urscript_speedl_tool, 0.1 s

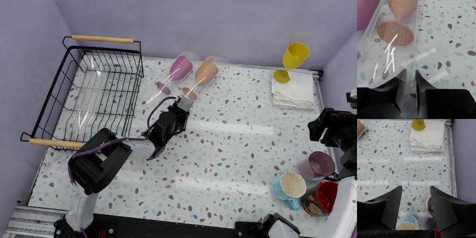R 416 605 280, 7 52 85, 100 1 -9, 56. L 28 827 438, 51 28 82, 85 1 -53, 16. Camera 867, 0 90 44, 100 0 0

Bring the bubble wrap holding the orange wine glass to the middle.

speedl(in_tool([0.000, 0.000, 0.000, 0.00, 0.00, 0.00]), a=5) # right
rq_move(88) # right
speedl(in_tool([0.040, 0.003, -0.026, 0.00, 0.00, 0.00]), a=5) # left
rq_move(255) # left
